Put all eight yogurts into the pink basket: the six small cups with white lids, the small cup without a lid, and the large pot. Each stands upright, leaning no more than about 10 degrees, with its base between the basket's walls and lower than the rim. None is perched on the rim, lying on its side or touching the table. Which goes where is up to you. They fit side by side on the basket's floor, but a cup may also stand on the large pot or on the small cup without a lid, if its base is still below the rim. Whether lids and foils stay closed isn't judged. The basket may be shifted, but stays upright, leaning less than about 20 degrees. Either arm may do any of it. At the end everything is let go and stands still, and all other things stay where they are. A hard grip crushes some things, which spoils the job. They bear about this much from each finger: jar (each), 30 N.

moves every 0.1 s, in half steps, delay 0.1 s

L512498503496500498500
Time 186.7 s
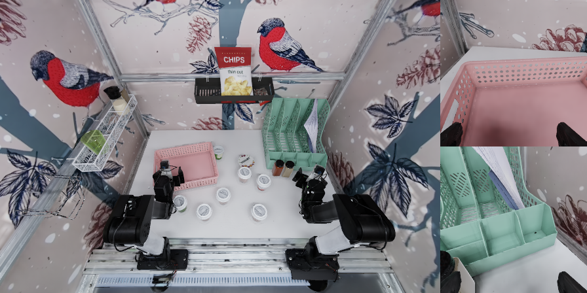C548 R611688374538521590591508460085 L436688379488524596599502512085

L526494505490498493500
L549486513480496493491
L567472520476494493491
L583476523464490492486
L587496517452486493491
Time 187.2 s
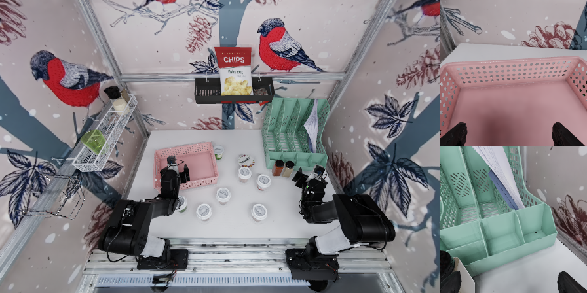C548 R611688374538521590591508460085 L447684382492531595600500508075

L598516511442482495486
L602528508438480497491
L608548506432478498486
L608556502432476500491
L608558500438476501487
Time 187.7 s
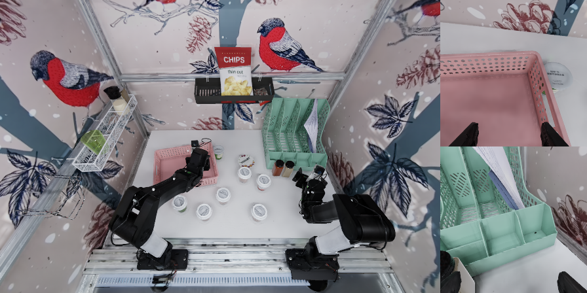C548 R611688374538521590591508460085 L475680391494556582599496510053

L606558496442478503492
L555548485458480504500
L507534476472484506500
L476522471482486507500
L475508485492490506500
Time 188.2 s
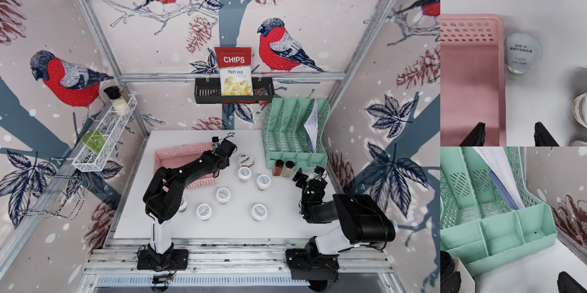C548 R611688374538521590591508460085 L494688392491576565599499516043

L482500495496492504500
L486496499498492504500
L488494501500494504500
L492494504
L494500502
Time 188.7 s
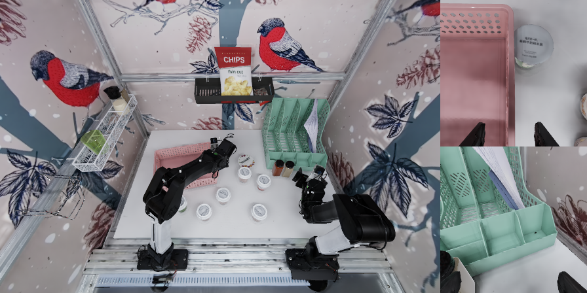C548 R611688374538521590591508460085 L493688391488578562598501519043

L496500502
hold
hold
hold
hold
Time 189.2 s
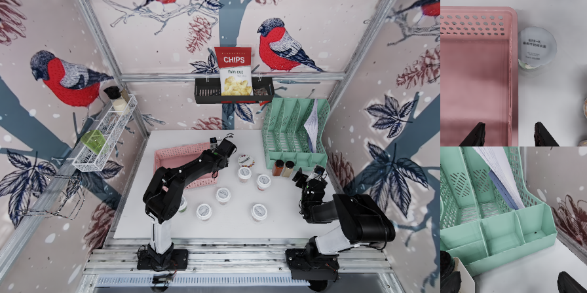C548 R611688374538521590591508460085 L492688391486577562598502520043

hold
L501518510
L499534520
L498550528500500498495
L498560532500500498495
L502556528500502498494
L505552522
L507540514
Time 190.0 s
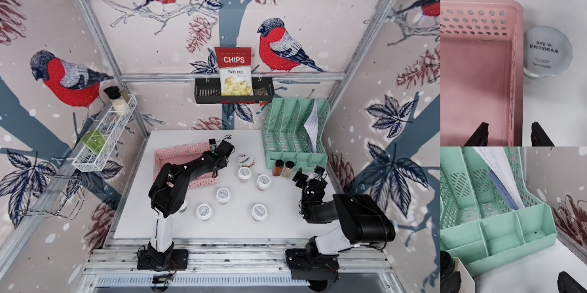C548 R611688374538521590591508460085 L490697396484577562597502523037

L505530510
L506522504498506498495
L506520498498506498495
L506518494496506500494
L506518492496506500494
